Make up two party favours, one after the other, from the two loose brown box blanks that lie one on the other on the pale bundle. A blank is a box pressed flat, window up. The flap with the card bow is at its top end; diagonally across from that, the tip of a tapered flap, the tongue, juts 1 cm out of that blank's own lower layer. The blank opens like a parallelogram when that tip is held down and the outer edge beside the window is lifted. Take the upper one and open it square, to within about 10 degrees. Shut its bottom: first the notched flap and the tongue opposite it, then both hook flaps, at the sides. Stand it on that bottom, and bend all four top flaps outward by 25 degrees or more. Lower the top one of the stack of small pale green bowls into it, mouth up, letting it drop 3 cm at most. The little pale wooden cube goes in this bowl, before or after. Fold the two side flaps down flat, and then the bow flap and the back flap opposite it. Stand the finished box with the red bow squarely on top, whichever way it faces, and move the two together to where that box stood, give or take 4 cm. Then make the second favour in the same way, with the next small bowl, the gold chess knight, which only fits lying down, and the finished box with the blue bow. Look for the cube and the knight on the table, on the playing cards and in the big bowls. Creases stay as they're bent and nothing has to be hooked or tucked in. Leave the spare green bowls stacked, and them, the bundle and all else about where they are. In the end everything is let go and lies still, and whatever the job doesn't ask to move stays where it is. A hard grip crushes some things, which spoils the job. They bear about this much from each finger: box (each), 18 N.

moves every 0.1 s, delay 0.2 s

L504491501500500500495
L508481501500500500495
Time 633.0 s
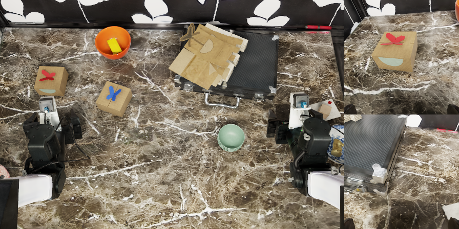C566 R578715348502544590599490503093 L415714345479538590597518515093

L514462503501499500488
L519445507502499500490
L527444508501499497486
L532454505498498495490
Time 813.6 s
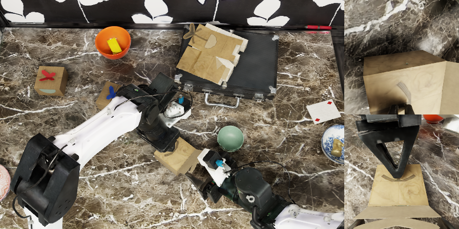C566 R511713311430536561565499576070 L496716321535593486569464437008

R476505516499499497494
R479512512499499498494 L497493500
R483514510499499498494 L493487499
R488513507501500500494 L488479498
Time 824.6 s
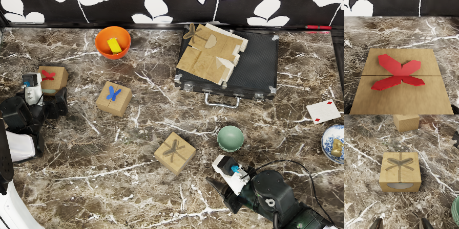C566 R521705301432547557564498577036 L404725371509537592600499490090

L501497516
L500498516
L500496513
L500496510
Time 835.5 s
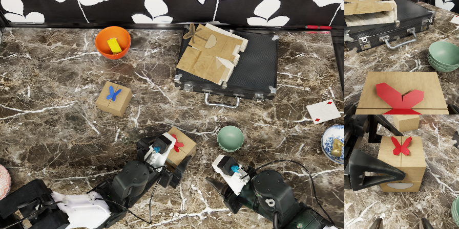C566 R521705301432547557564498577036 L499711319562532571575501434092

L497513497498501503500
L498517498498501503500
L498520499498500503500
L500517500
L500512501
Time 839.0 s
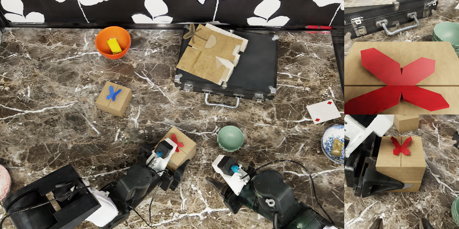C566 R521705301432547557564498577036 L499721319561535571575502434083

L500493499
L493493500500499500500
L486493502500497500500
L474494506501495500500
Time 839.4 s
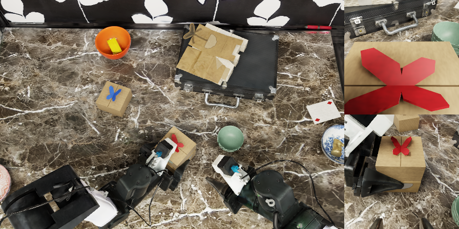C566 R521705301432547557564498577036 L499721318562536570574502433083

L465494509501493499500
L459493512502491499500
L456493513503490500500
L456493513503490500500
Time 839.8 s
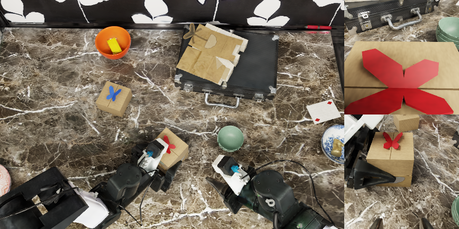C566 R521705301432547557564498577036 L492721318562537569575500434083

L456493512503490500500
L457493512503490500500
L457493512503491500500
L458493511503491501500
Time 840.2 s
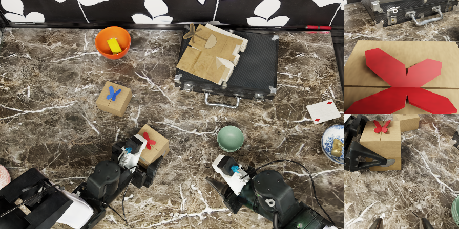C566 R521705301432547557564498577036 L479721321556537574580499439083

L458493511504491501500
L459493511504492501500
L460492511504493500500
L458493511503492501500
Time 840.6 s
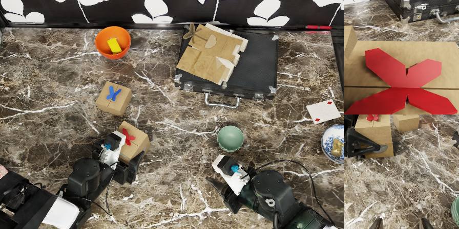C566 R521705301432547557564498577036 L466721324550537578584499446083

L458493510503492501500
L460493510503493501500
L462493509504494501500
L462493510504494502500
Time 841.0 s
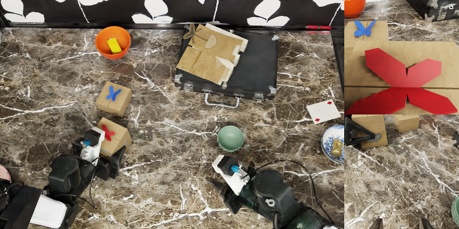C566 R521705301432547557564498577036 L452721327544537582589498454083

L463493511503495502500
L464493515503495502500
L463493520503494502500
L463493526503493502500
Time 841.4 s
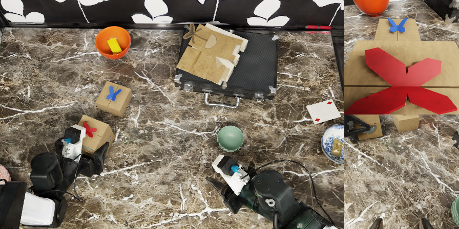C566 R521705301432547557564498577036 L441721329539537584591498459083

L466493530503493502500
L469493534503494502500
L470493536503493502500
L472494539503493502500
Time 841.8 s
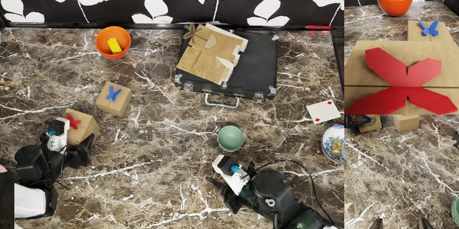C566 R521705301432547557564498577036 L430720335533537587594498466083

L473494540503493502500
L473494541503492502500
L471494542502491502500
L470494542502490502500
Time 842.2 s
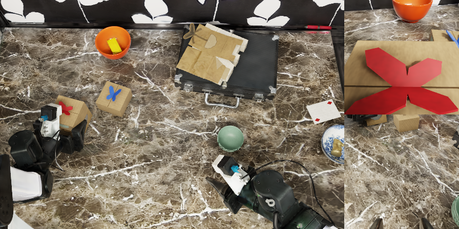C566 R521705301432547557564498577036 L424721345529536589595498470083

L470494542502489502500
L470494541502489501500
L469494541502489501500
L469495540502489501500
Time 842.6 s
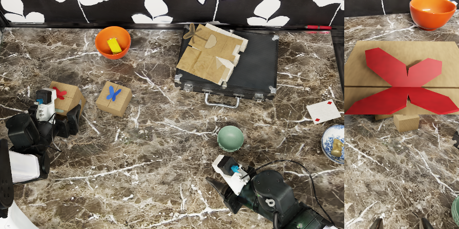C566 R521705301432547557564498577036 L418721357524536590597499475083

L470495537502489501500
L475495529502490501500
L477495525501491500500
L479495522501491500500
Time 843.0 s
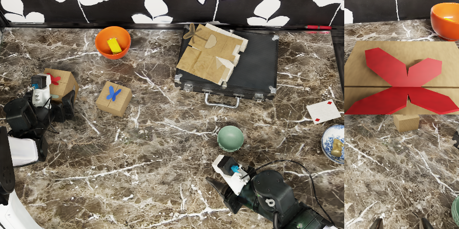C566 R521705301432547557564498577036 L413721368518536591598500480083

L479495522501492500500
L481495519502492500500
L483496517502493500500
L484496515502493501500
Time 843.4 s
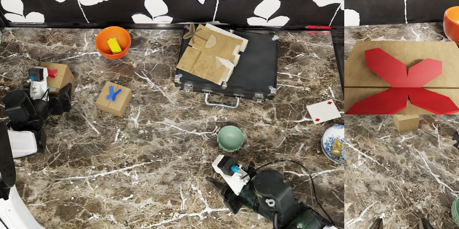C566 R521705301432547557564498577036 L410721373515537592599500484083

L485499513502494501500
L486502510501494501500
L488504508501494500500
L488504508501494500500
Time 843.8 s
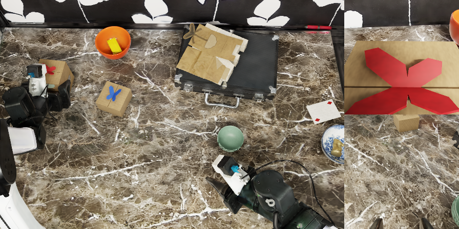C566 R521705301432547557564498577036 L409721376514536592599500485083

L488504507501494500500
L489504507500495500500
L489504506500495500500
L489504506500495500500
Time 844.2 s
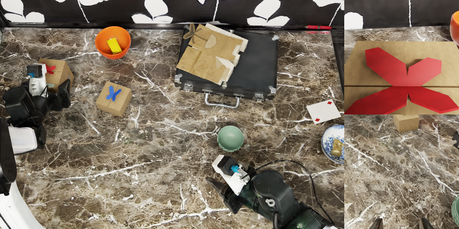C566 R521705301432547557564498577036 L409721376514535593599501485083

L488504506500494500500
L490504505499495500500
L492504502499496500500
L494504500498496500500
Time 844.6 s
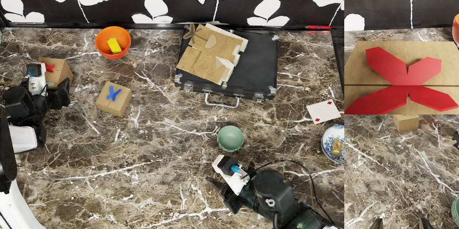C566 R521705301432547557564498577036 L408721377513534593599501486083

L495504499498497500500
L495504499498497500500
L496504498498498500514
L496504498498498500510
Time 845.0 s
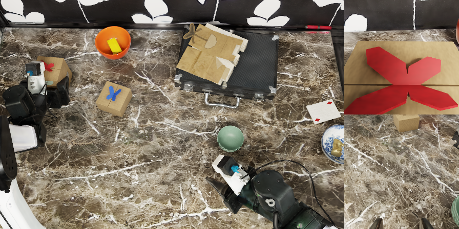C566 R521705301432547557564498577036 L407721378512534593599500487083

L498503498499499500507
hold
hold
hold
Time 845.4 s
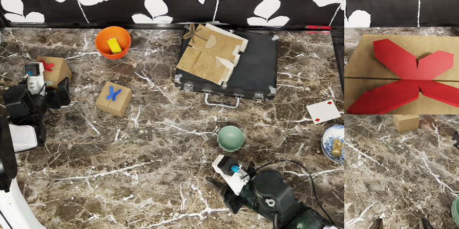C566 R521705301432547557564498577036 L406722378509535593599500490092

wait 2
L500497488
L500494477
L500483460499501501500
L500462454500501502500
L502441465501503503500
L506434477501504503500
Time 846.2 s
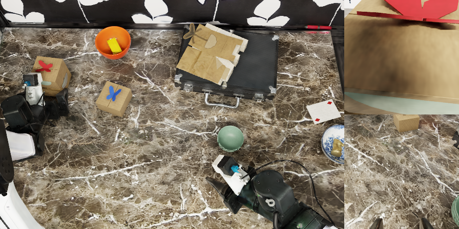C566 R521705301432547557564498577036 L404726368507542591600497493092

L510441485497506502500
L513454485492507500500
L512457486490506499500
L512454485490506499500
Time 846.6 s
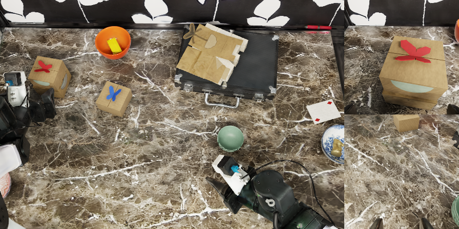C566 R521705301432547557564498577036 L401707360504542591600501495092

L513466488493506499500
L513480491495506499500
L512493494497505499500
L511495497499505499500
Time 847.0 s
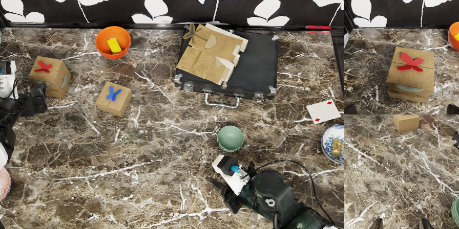C566 R521705301432547557564498577036 L401695357504550587600501494092

L510488501503505500500
L509485503505505500500
L508484504505505501500
L507484504505504500500
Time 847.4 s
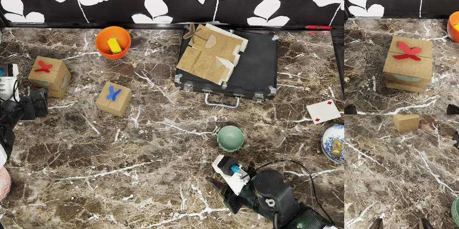C566 R521705301432547557564498577036 L402697355506555583600499494092

L506486504504503501500
L504491503503502500500
L502496502
hold
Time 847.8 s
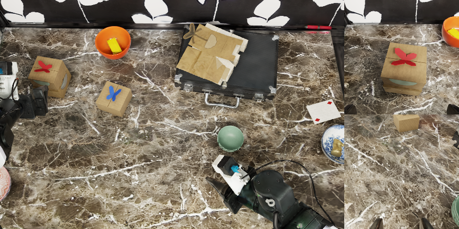C566 R521705301432547557564498577036 L403694356508552585600500491092

hold
hold
hold
L510498501500499500489
L520497502500500500490
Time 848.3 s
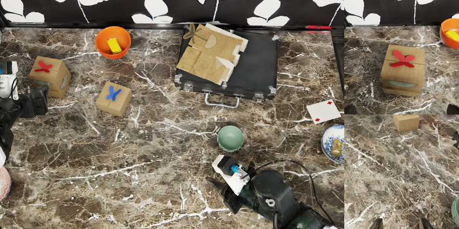C566 R521705301432547557564498577036 L403693356509551585600500490092

L532496503501499499481
L536497502501497497486
L537500500500495495493
L536506498498493492495
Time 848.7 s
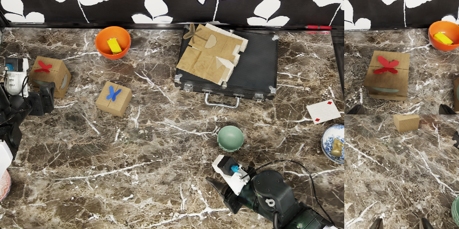C566 R521705301432547557564498577036 L412691357513550586599500486073

L534510498498493490495
L534511498498492488500
L519510497498492491500
L520509498499492491495
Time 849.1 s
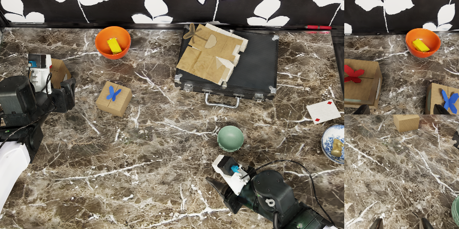C566 R521705301432547557564498577036 L428689358517548586598494484065

L523508499499492490495
L531509500499493489500
L523510499499494492500
L521512500498493491495
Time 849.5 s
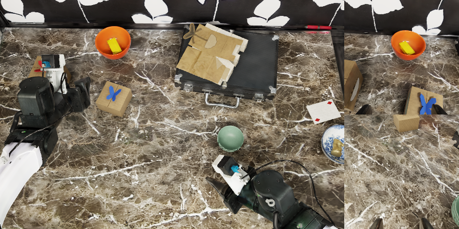C566 R521705301432547557564498577036 L438689358520546587598485485061

L523515501498492491495
L530517502497492490500
L523518501497494492500
L520516503497493492500
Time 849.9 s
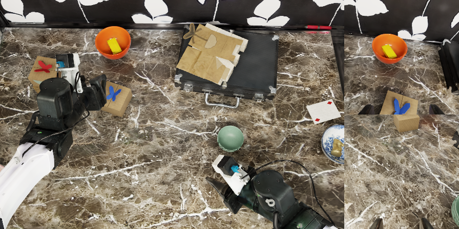C566 R521705301432547557564498577036 L450687358524542588596477485057

L522512505499492491500
L531511506499493490500
L524509505499494492500
L521504507500493491492
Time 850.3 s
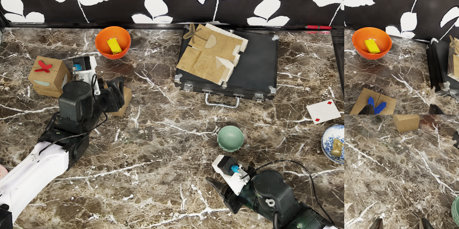C566 R521705301432547557564498577036 L461690357527542587594468486057

L524502509501492490492
L532504509501493489495
L525507506500494492500
L523507506500494492495
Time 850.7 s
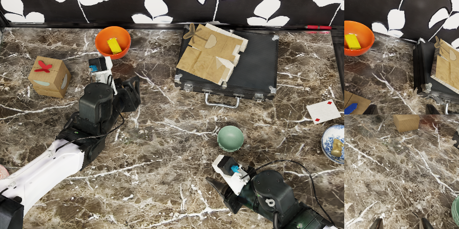C566 R521705301432547557564498577036 L472690358530539587591460487049

L524506508500493491500
L532505510501493489500
L524507507500494492500
L524508506500494492500
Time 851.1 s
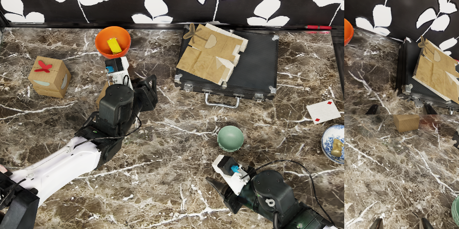C566 R521705301432547557564498577036 L483690358533535588587452487045

L525507507500493491495
L530507509500493491500
L524509506499494493500
L518509505499494494500
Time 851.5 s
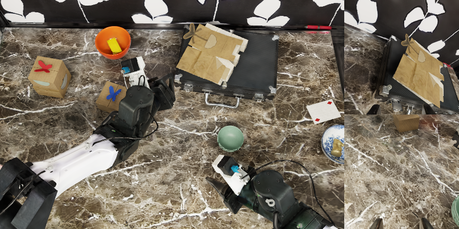C566 R521705301432547557564498577036 L494690359535531588582445487042

L512510506499493494500
L512510507499493495500
L511512506499494496500
L510513504499495497500
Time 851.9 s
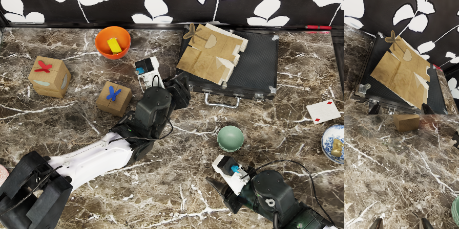C566 R521705301432547557564498577036 L503689359537528589578439487040

L506512504499495498500
L505513504498495498500
L504512504498495498500
L505513504498496498500
